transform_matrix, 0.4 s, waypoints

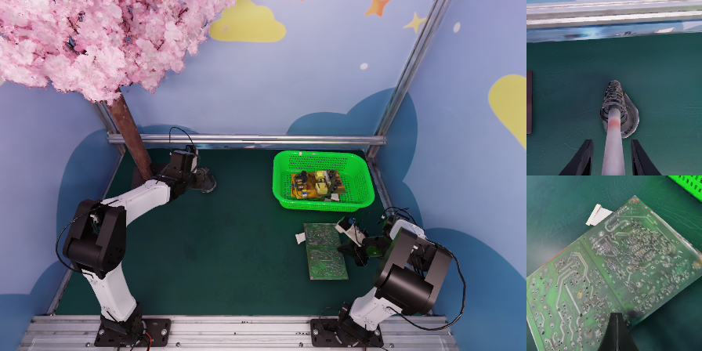R 234 -325 56, 25 62 -74, 80 -56 -20, 0. L 494 187 119, 74 -6 -67, -9 -100 0, 37. Camera -125 -54 879, 63 -1 -77, 0 -100 1
right matrix: 0.546 0.800 0.248 0.234 0.545 -0.564 0.620 -0.325 0.636 -0.204 -0.744 0.056; gripper: 0.000
left matrix: 0.669 -0.087 0.738 0.494 -0.060 -0.996 -0.063 0.187 0.741 -0.002 -0.672 0.119; gripper: 0.037

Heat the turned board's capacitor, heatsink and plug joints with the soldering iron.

right matrix: 0.557 0.801 0.220 0.229 0.550 -0.554 0.625 -0.323 0.622 -0.227 -0.749 0.042
left matrix: 0.653 -0.082 0.753 0.506 -0.057 -0.997 -0.059 0.185 0.755 -0.004 -0.655 0.114; gripper: 0.036
